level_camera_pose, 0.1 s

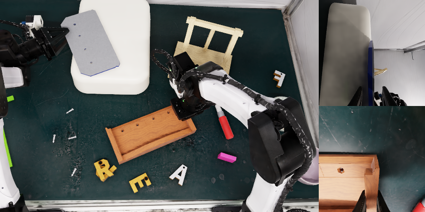R 140 825 319, 0 100 0, 91 0 41, 15. L -249 776 565, 83 0 55, 1 -100 -1, 30. Camera 860, 6 92 38, 100 -7 0
R535706330500600500591500541015 L438694391583500555501400499030

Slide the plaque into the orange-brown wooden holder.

R535706330500600500591500541000 L437694392583501556501400500000
